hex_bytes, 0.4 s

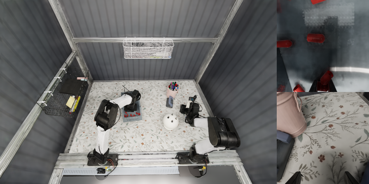R 393 825 525, 9 52 85, 99 8 -15, 60. L -79 869 508, -11 98 16, 99 11 2, 18. Camera 887, -1 77 64, 100 1 0

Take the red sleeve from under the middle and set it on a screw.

A6575D64286B83A807C4083F81C6757D77F6800DC7
